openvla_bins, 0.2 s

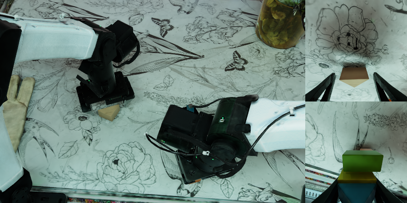R 101 145 676, -5 41 91, 96 -24 16, 59. L -112 14 791, 0 55 84, 94 -28 18, 82. Camera 701, 1 -55 -83

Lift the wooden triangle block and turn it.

128 129 128 128 128 128 50 128 129 129 128 128 128 220
